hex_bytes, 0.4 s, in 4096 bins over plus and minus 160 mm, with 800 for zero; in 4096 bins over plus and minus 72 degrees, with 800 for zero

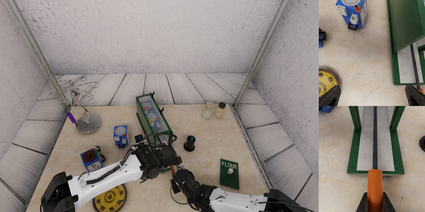R 93 808 330, -29 64 71, 93 1 37, 20. L -55 700 346, -22 79 58, 93 -1 37, 94. Camera 863, 1 72 69, 100 -2 0

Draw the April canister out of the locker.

79A7E672F7DE7D781AFFF800800800800800800016
